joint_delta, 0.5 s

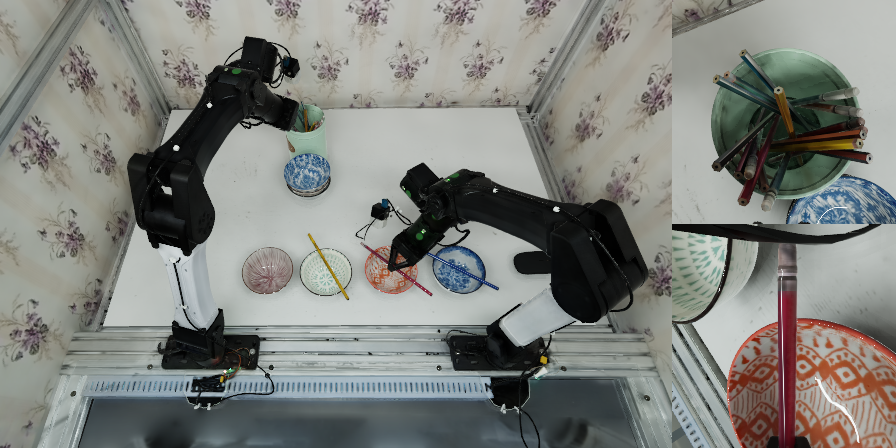R joints 32 89 56 -55 -32 -12, 168 -87 81, -25 46 -85, 65 -57 -50, 4. L joints -16 113 110 -51 7 9, 487 150 206, 53 -26 -81, -44 -90 0, 14. Camera -179 29 818, 52 1 -85, 0 -100 -1

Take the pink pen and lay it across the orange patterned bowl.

R500520487531500495519 L500500500500500500499
